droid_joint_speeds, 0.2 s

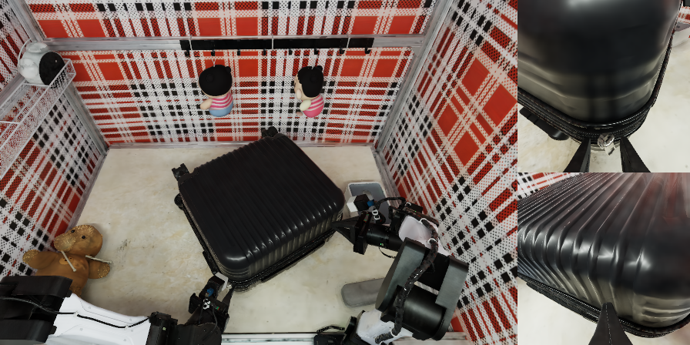R joints -30 87 49 -58 -70 -84, 279 -280 164, 45 82 -35, 83 -53 -19, 0. L joints -92 79 20 18 -57 -34, 130 21 106, 82 -44 -37, -48 -87 -4, 27. Camera -122 -67 885, 64 0 -77, -1 -100 -1

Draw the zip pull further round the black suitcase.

[0.00, 0.01, 0.01, 0.01, 0.00, 0.01, 1.00, 0.00, 0.00, -0.01, 0.03, 0.02, 0.00, 0.70]
